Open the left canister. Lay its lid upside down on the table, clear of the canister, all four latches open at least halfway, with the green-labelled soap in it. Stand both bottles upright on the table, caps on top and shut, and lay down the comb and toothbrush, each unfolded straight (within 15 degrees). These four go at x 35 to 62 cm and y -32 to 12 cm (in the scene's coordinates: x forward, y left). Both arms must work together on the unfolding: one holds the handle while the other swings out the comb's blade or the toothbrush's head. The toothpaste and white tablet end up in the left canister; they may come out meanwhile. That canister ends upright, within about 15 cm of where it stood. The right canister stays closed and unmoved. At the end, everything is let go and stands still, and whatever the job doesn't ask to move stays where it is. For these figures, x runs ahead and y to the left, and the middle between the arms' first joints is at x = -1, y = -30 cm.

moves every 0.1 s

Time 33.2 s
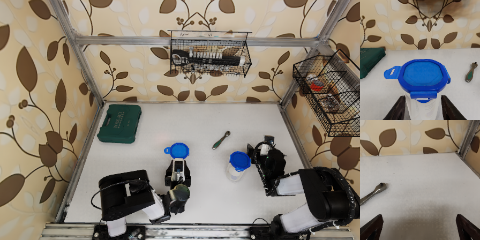C550 R596696377509533594600502490095 L501685350504511599600501496049

L500504504
L500504504499498501494
L500504504499498501494
L500504504499499501488
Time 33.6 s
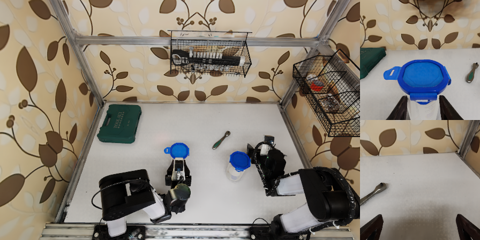C550 R596696377509533594600502490095 L501686351503511599600501497042

L499504502499499501488
L500503501499500500488
L501501500500500500488
L501501500500500500488
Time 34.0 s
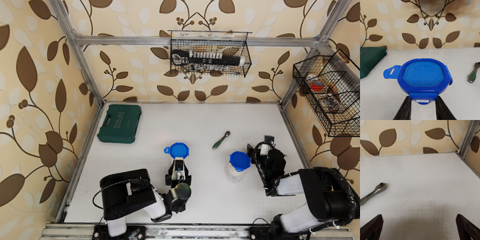C550 R596696377509533594600502490095 L501686351502512599600502498033

L501501500500500500488
L500501500500501500494
L500501499500501500494
L500501499500501500494
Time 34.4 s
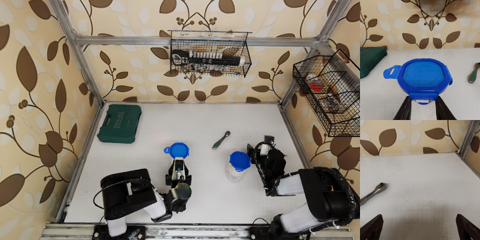C550 R596696377509533594600502490095 L501686351502512599600502498033

L500501499500501500504
hold
hold
L501510497495505504500
